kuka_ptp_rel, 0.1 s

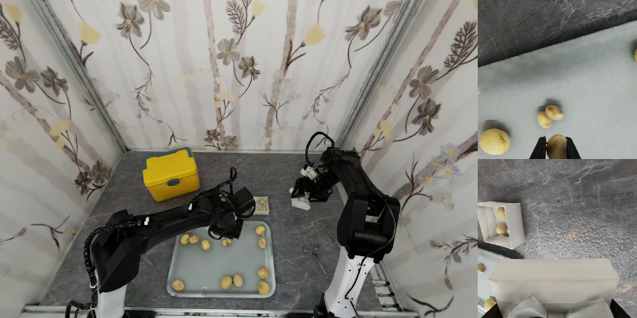R joints -10 118 101 -76 -25 -11, 391 -296 116, 2 43 -90, 0 -90 -43, 72. L joints -52 116 92 -60 -2 -37, 261 -17 80, 12 -7 -99, -28 -96 3, 15. Camera -44 -50 803, 68 0 -73, 1 -100 1

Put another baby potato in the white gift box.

R: GRIP(69.2)
L: PTP_REL {A1 0.63, A2 1.50, A3 1.78, A4 1.17, A5 -0.04, A6 2.88}
L: GRIP(11.1)
